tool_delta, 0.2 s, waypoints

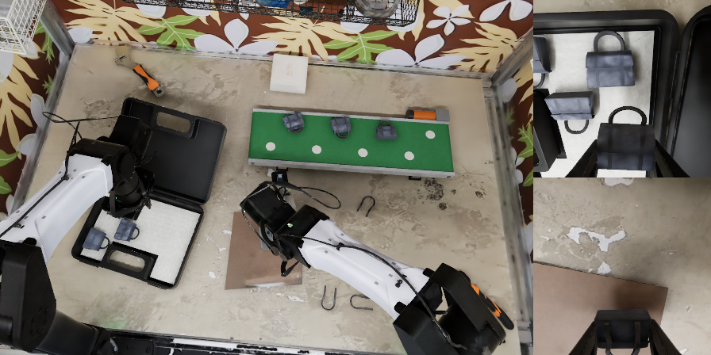R 47 827 216, -1 94 33, 99 -3 11, 44. L -265 810 262, -10 100 2, 32 1 95, 45. Camera 875, 1 93 37, 100 -1 0

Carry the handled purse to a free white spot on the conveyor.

R519536489502499501490 L500500500500500500492
